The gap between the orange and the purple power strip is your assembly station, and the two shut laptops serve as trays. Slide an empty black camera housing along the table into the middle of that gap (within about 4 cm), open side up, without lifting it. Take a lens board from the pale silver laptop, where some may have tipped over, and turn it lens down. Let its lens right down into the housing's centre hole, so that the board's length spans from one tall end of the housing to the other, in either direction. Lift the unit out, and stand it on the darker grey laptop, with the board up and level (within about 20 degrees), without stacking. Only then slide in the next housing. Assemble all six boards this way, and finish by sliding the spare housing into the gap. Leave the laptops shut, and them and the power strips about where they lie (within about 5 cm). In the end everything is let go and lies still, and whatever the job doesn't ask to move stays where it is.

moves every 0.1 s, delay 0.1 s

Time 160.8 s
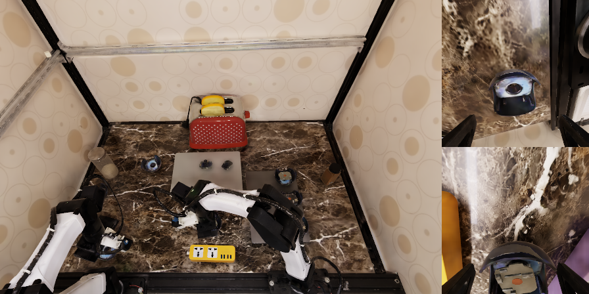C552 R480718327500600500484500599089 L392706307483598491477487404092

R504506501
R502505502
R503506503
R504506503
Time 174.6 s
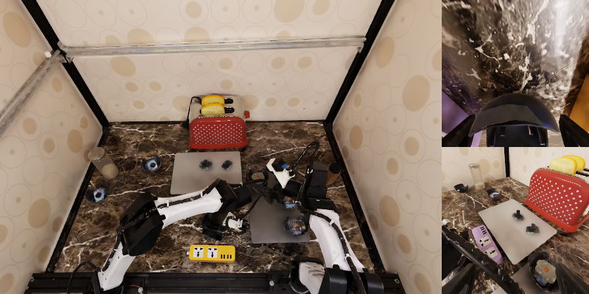C552 R527678355423530555559502581087 L485718328479598502479498402092

L483432524508481485500
L482434526509478484500
L483444528508478483500
L485450530508477483500
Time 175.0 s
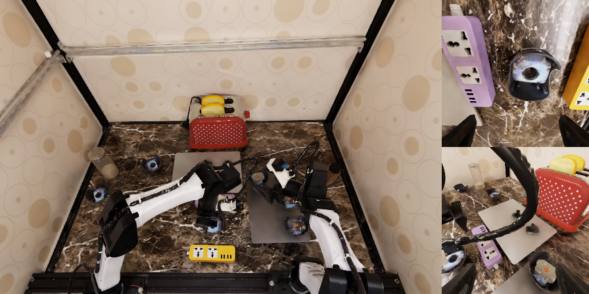C552 R528678355423530556559502581087 L481700335491599506497505400092

L487461538509477482500
L490468544510478482500
L495476536508484485500
L498480539509485485500
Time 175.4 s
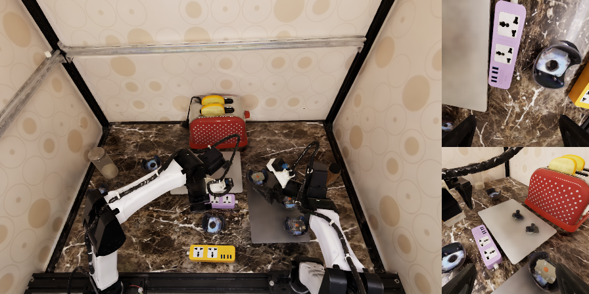C552 R528678355423531556559502581087 L475693344501600509521509403092

L500481543510484484500
L501480541511486485500
L499480547512484484500
L500480550512483483500
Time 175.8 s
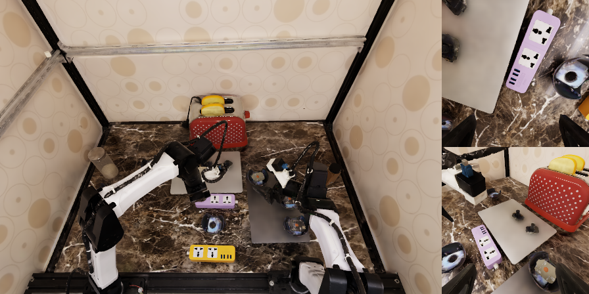C552 R528678355423531556559502581087 L473692353508599513534509406092

L501481545511486484500
L501486549512484484500
L503493551512482483500
L504495543511486486500
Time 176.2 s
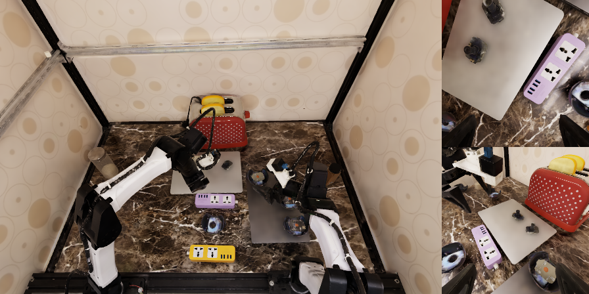C552 R528678355423531556559502581087 L472690365517596522551510414092

L504507542510485486500
L505518542509483486500
L505517537508485487500
L505518542510484486500
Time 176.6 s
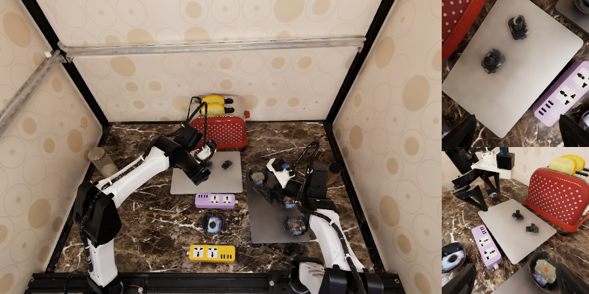C552 R528678355423531556559502581087 L472692373523593529562509422092

L505514543512483485500
L505512541512484486500
L505510539511485487500
L504506537511487488500
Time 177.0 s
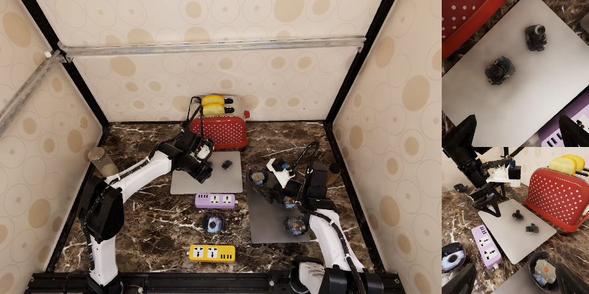C552 R528678355423531556559502581087 L473702381527589537574505433092

L502503534510488489500
L500501530510490491500
L499500527509491492500
L498499523508493494500
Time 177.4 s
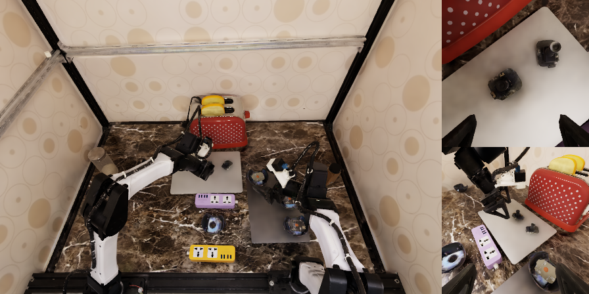C552 R528678355423531556559502581087 L475706387530585543581501441092

L498499522508493495500
L497499522507493495500
L496500521507493495500
L495501521507493496500
